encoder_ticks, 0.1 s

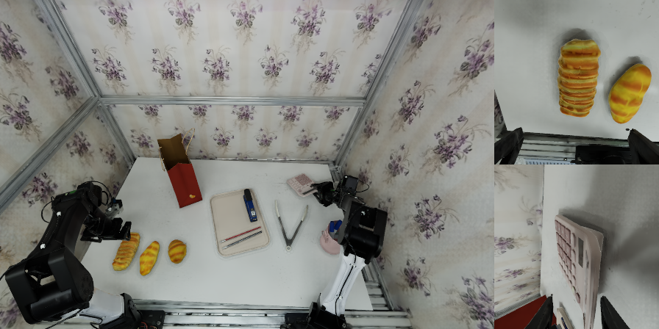R joints -23 125 80 -5 -40 54, 520 -393 55, 71 42 -57, -50 -27 -82, 44. L joints 24 88 72 -75 0 22, 233 407 129, -2 0 -100, 4 -100 0, 94. Camera -87 -67 873, 68 0 -73, 1 -100 1
1781,3469,2962,1995,1588,2664,44,2318,3049,2866,1196,2051,2303,94

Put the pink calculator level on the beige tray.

1792,3481,2955,2026,1607,2686,44,2318,3049,2866,1196,2051,2304,95
